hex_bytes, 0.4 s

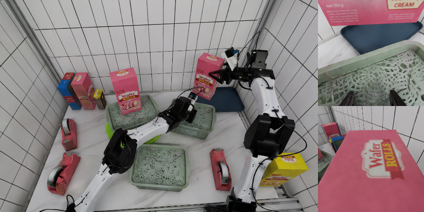R 255 494 648, -77 28 57, 60 2 80, 61. L 163 702 580, 55 49 68, 78 0 -63, 44. Camera 818, -2 75 66, 100 2 0

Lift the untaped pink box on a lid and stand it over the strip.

8008008008008008007458BE7835B485B81F7CF830
